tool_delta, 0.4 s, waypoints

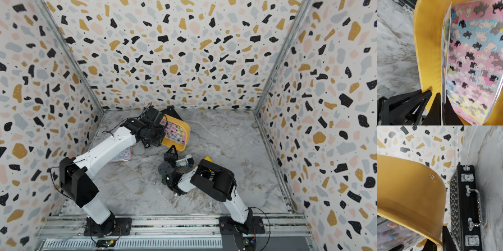R -73 748 465, 9 3 100, 1 100 -3, 6. L -126 675 488, 23 85 48, 38 -53 76, 4. Camera 880, 1 77 64, 100 -1 0

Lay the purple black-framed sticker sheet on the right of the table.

R504500501500499500494 L502498452499501501496
